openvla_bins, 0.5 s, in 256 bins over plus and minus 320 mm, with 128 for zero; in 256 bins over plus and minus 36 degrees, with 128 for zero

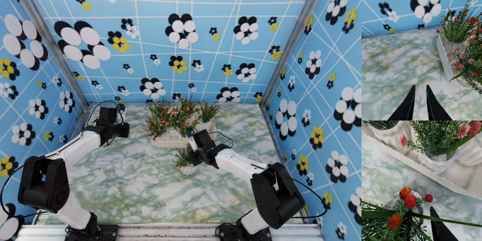R 67 163 892, -26 17 95, 87 -39 31, 33. L -275 36 921, 13 -6 99, 98 14 -12, 23. Camera 882, -1 -64 -77

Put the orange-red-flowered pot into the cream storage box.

128 128 128 128 128 128 91 128 128 128 128 128 128 63
